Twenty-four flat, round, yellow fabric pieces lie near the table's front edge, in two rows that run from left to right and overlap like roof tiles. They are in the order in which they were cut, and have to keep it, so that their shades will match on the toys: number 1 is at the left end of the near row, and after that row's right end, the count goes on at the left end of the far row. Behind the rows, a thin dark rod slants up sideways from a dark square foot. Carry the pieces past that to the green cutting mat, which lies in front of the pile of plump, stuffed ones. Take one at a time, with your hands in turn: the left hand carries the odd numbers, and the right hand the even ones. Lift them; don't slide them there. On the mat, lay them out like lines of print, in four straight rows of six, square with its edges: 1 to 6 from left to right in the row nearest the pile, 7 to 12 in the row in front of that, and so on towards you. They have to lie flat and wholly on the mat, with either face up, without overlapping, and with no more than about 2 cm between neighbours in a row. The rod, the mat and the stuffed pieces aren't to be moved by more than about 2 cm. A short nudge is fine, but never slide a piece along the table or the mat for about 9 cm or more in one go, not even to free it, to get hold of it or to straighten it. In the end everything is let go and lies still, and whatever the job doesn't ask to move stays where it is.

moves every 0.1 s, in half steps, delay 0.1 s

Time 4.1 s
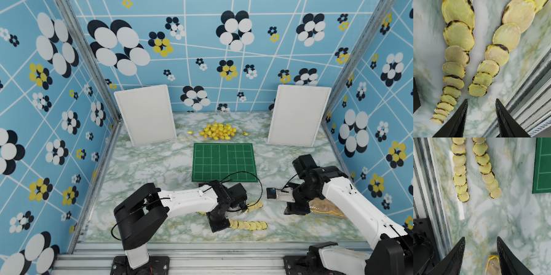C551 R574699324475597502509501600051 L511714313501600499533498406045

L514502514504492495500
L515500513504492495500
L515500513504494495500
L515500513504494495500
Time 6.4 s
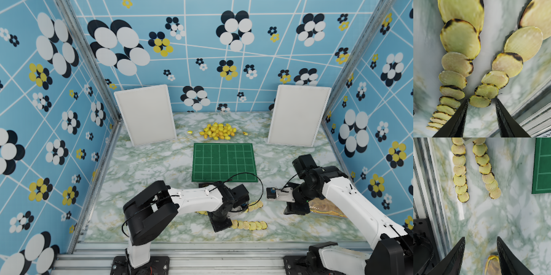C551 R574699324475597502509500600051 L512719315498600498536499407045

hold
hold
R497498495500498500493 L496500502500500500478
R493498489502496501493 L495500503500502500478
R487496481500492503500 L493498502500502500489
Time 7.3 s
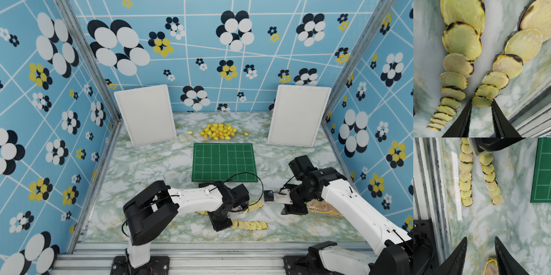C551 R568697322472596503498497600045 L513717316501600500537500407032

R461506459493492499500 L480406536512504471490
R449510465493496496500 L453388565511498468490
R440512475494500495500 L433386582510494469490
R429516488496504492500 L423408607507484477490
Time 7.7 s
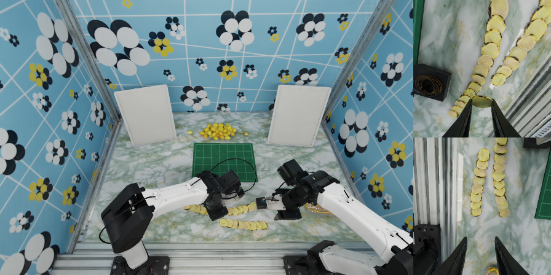C551 R560697315472596497490500599045 L507702327516598509543501410031

R422518502500510487500 L428426625505476481504
R412518515504514485500 L450452643506468484500
R404518521508518488500 L463478652503460487490
R403522522509520486500 L476512658501454490490
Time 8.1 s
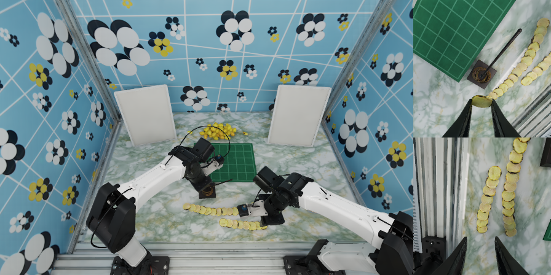C551 R545700313479597493487504599045 L496693352521596519562502422031

R403524525509520486500 L484530665499446492490
R406526525510520488500 L492534671505440491504
R408528525510520488500 L494536678508436491500
R418532520509520486500 L492542671509436492490
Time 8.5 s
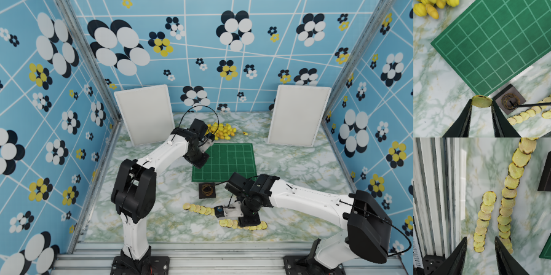C551 R529705314485599495491504600045 L494700379516596523582500443031

R424534519509518486500 L488548666510436495490
R442538516508516488500 L487552630505444497490
R454542514508514488500 L487552599504450498504
R480538512508512488500 L487546547497466500500
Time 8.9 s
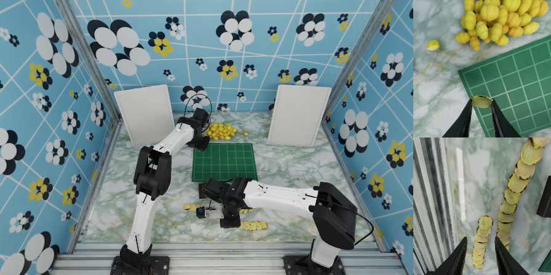C551 R517710314491600497496503600045 L493709403510594532595500469031

R495536512508508488500 L488540514493480502490
R505528512506506490500 L490530497490490502490
R508522512506506492500 L491522495493494502490
R507518511506504492500 L491514498496496502504
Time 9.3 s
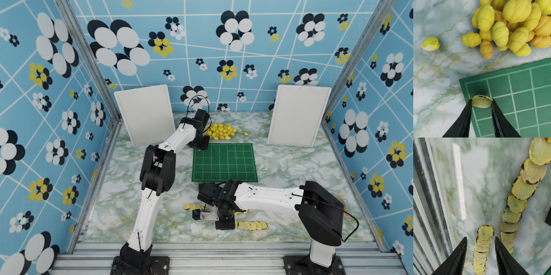C551 R516714314495600497499503600045 L492714405507595530597500476031

R507512511507504495500 L491510498
R508512509505502494500 L493508499497498500490
R507512511504502495500 L493508499
R508512509504502495500 L493508499
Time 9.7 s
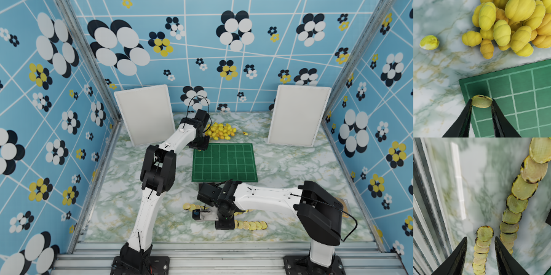C551 R516714314495600498499502600045 L492715405507595529597500477031

R506512508504502495500 L494508498499498502504
R506510508504502495500 L497508497
R506508505 L497504497499500502490
R505504504 L498504496
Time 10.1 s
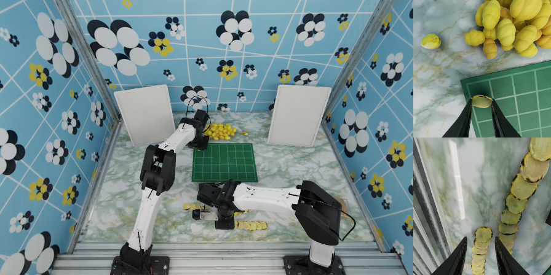C551 R517715315497600500500500600045 L492715405507595529597500477031

R504502501 L500506497
R503502500 L500504497499500502504
L500504497
L500502497499500502490
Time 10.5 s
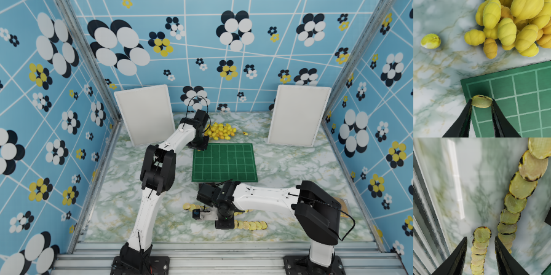C551 R517715315497600500500500600045 L491716405507596529597500477031

hold
hold
L501500498500500500504
hold
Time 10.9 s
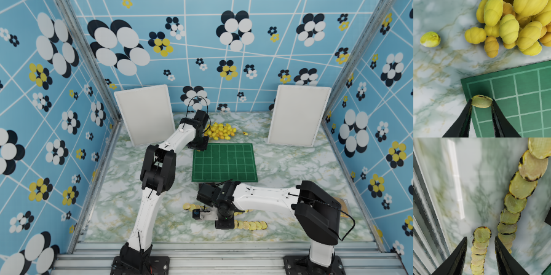C551 R517715315497600500500500600045 L491716405506596528597501477031

L502500501500500500490
R501506498
R500508500500500497500
R500512500 L500498503501500498504
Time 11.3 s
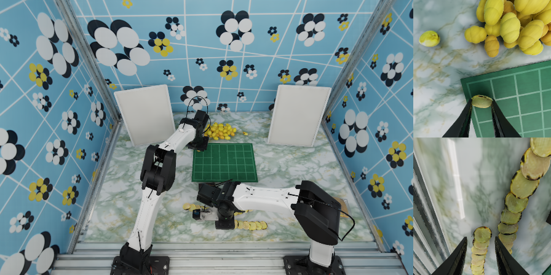C551 R517716315498600500500500600045 L491716405506596528597501478031

R502514501501500496500 L500496503
R502514501501500496500 L502496501501500498490
R503514500 L503496503
R504516498501500496500 L503494503
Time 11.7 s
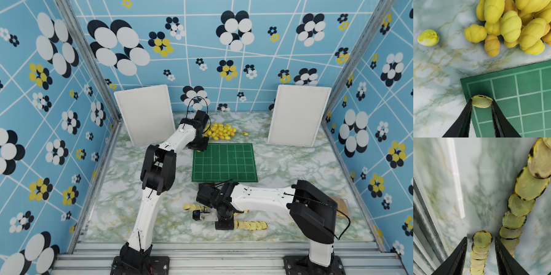C551 R517719315500600500500500600045 L491716405506596528597501478031

R504516498502500494500 L502496501501500498504
R503516497502500494500 L503494503
R500500500500500500500 L502496501501500498490
L502496501
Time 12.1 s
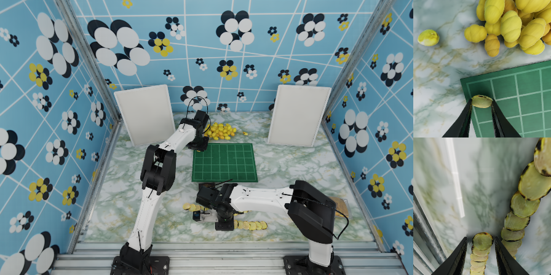C551 R518719315501600500501500600045 L491716405506596528597501478031

R500498500 L502496501
R498496499 L502496501501502498504
R498496499 L502496501
R498496499 L505496507501502498490
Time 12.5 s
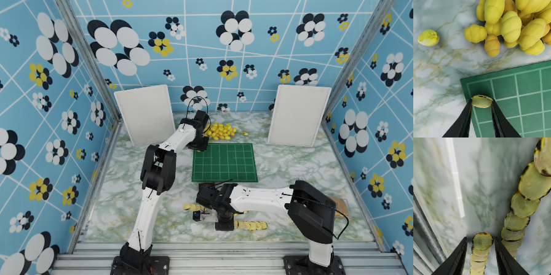C551 R518719315501600500501500600045 L491716405506596528597501478031

R500496497 L504496511
R498496496 L504496511
R500496497 L504500508500500500504
R497496500500498500478 L500510500496500502514
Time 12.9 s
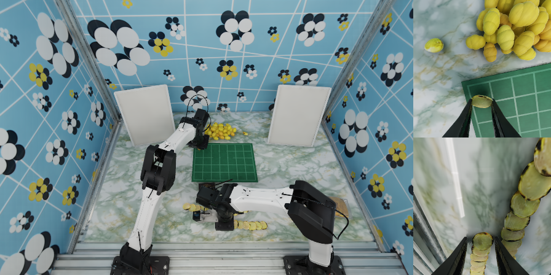C551 R518719315501600500501500600045 L492714407507595531597500478031

R496496505500496500478 L498516496493500502511
R495494503500498500489 L498508496496500502507
R495492503499498502492 L498500496
R488474505499498507492 L500482500502500501500
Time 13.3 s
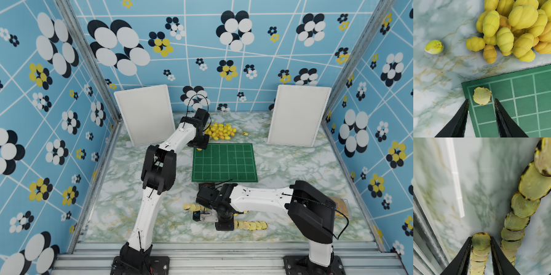C551 R518719315501600500500500600032 L492714407507595530597500478042

R484456507500498513492 L500466503506500500500
R497428519500504521490 L503448481506508500500
R515402529502510528490 L502434457504516498500
R550392550505518538490 L502420418504530498500
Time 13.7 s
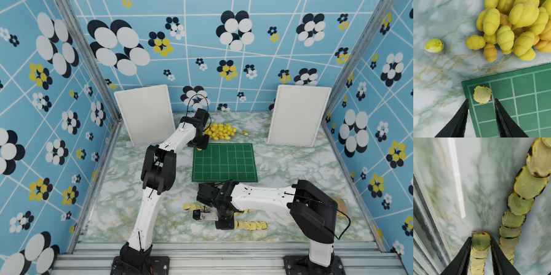C551 R518714317495600499503501600032 L491714404506596528597501477042

R580404560506524542490 L504406399507540498500
R606438579507526545490 L514406375508550496500
R607458596508528549490 L521414366508556496500
R583478622515526554490 L521432351505562497500
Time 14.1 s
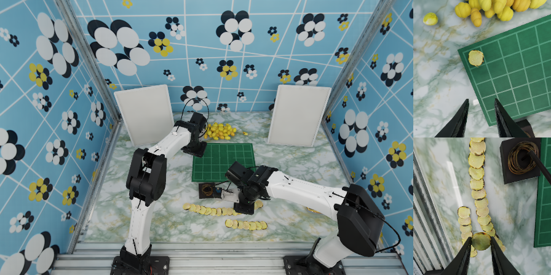C551 R540703332474597505527502596032 L490702381512596524590500456042

R560486640520524556490 L522444343503566497500
R515494656527522554490 L526458339501568498500
R484498667531522553490 L531466336500568500500
R441498678531524547490 L540482338499568502500
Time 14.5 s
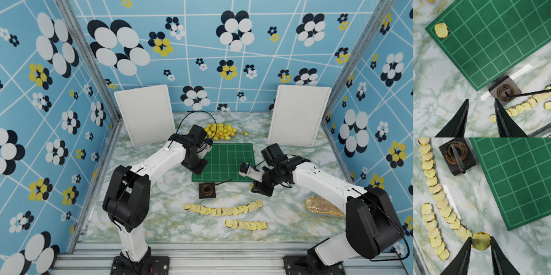C551 R549705351458589516543504590032 L493697358518596519574500433042

R411484686532528546490 L546494340496568505500
R379464696539534544490 L556512353494566508500
R362454692540540542490 L564524365492566512500
R347456675539540538490 L571538382493564515500
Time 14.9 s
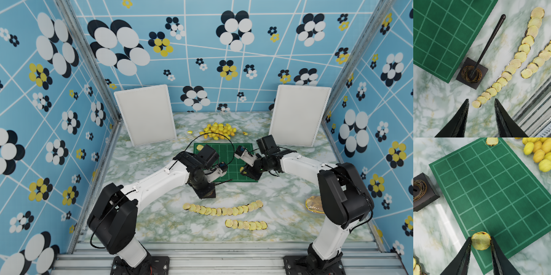C551 R536710375448580531555503583032 L504698335520597510547500412042

R348462668536542535490 L575548393492562519500
R358464655532538530490 L572564414493556523500
R370466644529534527490 L572566433496552523500
R396472617526526522490 L566556459500544518500
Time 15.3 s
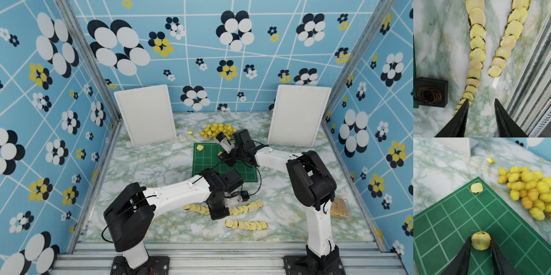C551 R511711398445568548567501574032 L518709317510599499514497401042

R415480591521522518490 L562550476503538518500
R452494557514516512490 L538530493504524511500
R475504536510512506490 L515512497504514508500
R489502522509508505490 L497498500502508504500
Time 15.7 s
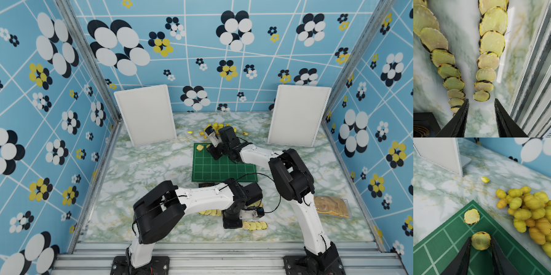C551 R504715404447566553571502570032 L525715314505600498503498400042

R490494521509506505490 L496492502503506503500
R488486521510504506490 L492508501502506507500
R488484521510504506490 L487524500501504511500
R488484521512504505490 L487530497500504513500
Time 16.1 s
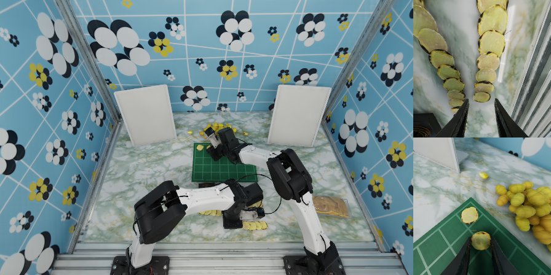C551 R504716404447567553572502569032 L525715315504600499503499400042

R488484521512504505490 L487534494500504513500
R489484519510504506490 L490522494499504510500
R487484518510502506490 L492512494500504506500
R489484517509502505490 L491508495
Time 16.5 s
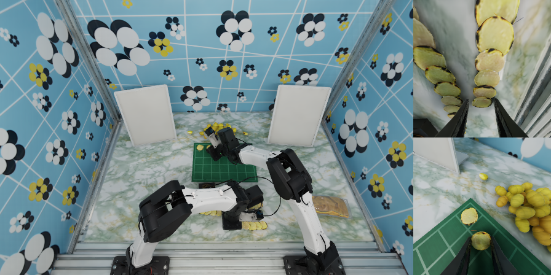C551 R504716405447565554572501569032 L524718315500600499502499400042

R490486512507502504490 L493508496
R494486508506500502490 L492506494
R495490503 L492506494
R499492502 L494506495
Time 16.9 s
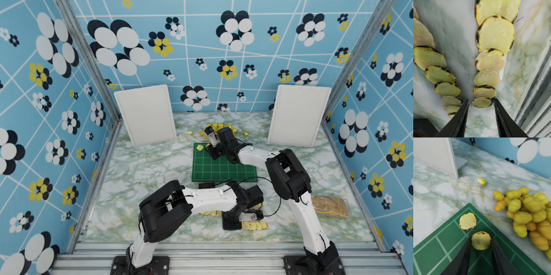C551 R503715407447563557573500568032 L524718315500600499502499400042

R500494500 L493506496
R500496500 L493506496
L494506498
L496504499
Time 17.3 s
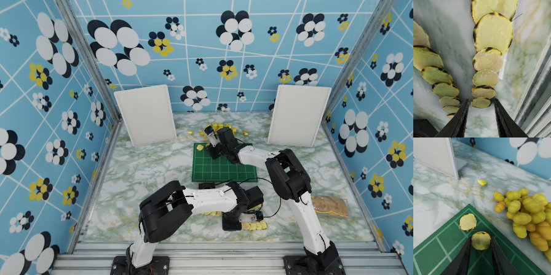C551 R503715407447563557573500568032 L523719314499600499501499400042

L496504499
L497504497
L497504497
L496504499
L496504499
L496504499
R500498500499500502514 L497502500499498502482
R500498500499500502510 L499500502499498502482
R500492500500500503507 L500496503500498500490
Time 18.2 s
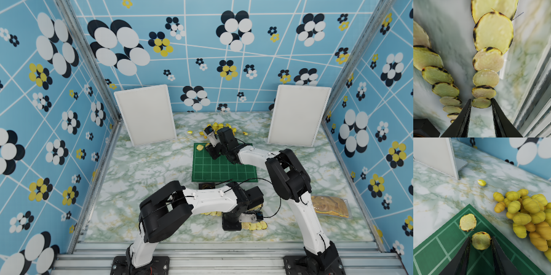C551 R503714407447563557573500568043 L523719315499600500501500400032

R500486500 L503492503500498497493
R499470502502500504500 L509472505499498492493
R499454504506500505500 L514452509499498486493
R518444491505494504500 L500424513501486477490
R539434475505488504500 L487398518502474470490
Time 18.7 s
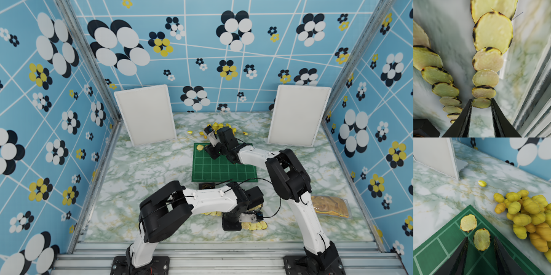C551 R502712406445562556572500570042 L523716315501600499502499400032

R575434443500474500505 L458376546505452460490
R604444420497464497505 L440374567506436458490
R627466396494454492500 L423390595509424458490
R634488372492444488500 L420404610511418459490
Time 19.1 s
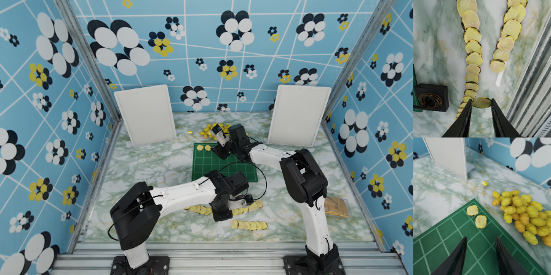C551 R520704396439563547561500579046 L510701326516598507533501405032

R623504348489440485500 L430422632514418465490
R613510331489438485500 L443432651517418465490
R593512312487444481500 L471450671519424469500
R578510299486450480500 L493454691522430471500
